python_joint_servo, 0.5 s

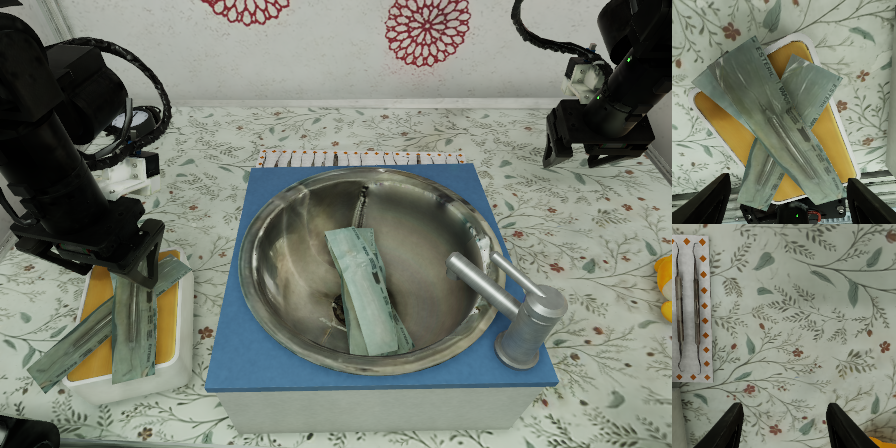R joints 0 105 85 -53 -1 0, 417 -308 120, 33 -1 -94, -1 -100 1, 59. L joints -9 76 60 -75 0 3, 203 272 126, 0 -1 -100, -22 -97 1, 79. Camera -71 13 486, 70 3 -72, 3 -100 -2
right.servo_j([-0.008, 1.836, 1.488, -0.928, -0.020, -0.006])
right.gripper.move(0.059)
left.servo_j([-0.151, 1.329, 1.047, -1.304, 0.008, 0.059])
left.gripper.move(0.079)

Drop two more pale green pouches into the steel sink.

right.gripper.move(0.060)
left.servo_j([-0.141, 1.334, 1.029, -1.283, 0.005, 0.053])
left.gripper.move(0.080)
